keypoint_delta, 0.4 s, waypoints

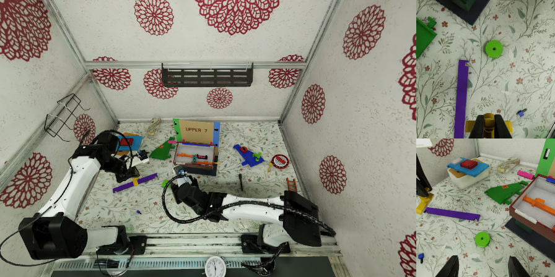R -133 678 334, -59 39 71, 79 11 60, 45. L -318 690 374, 35 91 20, 46 1 -89, 10. Camera 879, 0 77 64, 100 0 0

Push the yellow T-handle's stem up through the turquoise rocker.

R497498500496495499503498504 L545490496543466540548468521
